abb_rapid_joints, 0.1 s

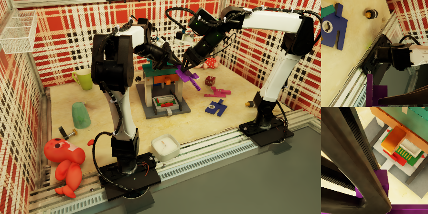R joints 63 79 84 -61 11 30, 185 -8 266, 41 41 -82, 53 -84 -15, 29. L joints -33 84 76 -49 53 -20, 215 13 271, -15 -85 -50, -42 -41 81, 16. Camera -517 394 640, 75 -32 -58, -39 -92 0
T_ROB_R: MoveAbsJ [63.2,79.2,84.2,-60.6,10.8,29.7], vmax, fine, tool0;
T_ROB_R: g_MoveTo 28.6;
T_ROB_L: MoveAbsJ [-32.6,83.6,76.3,-48.9,52.6,-19.5], vmax, fine, tool0;
T_ROB_L: g_MoveTo 15.6;

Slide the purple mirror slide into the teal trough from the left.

T_ROB_R: MoveAbsJ [63.4,79.4,84.1,-60.8,10.9,29.9], vmax, fine, tool0;
T_ROB_R: g_MoveTo 27.5;
T_ROB_L: MoveAbsJ [-32.4,83.8,76.9,-49.1,52.9,-19.5], vmax, fine, tool0;
T_ROB_L: g_MoveTo 0.0;
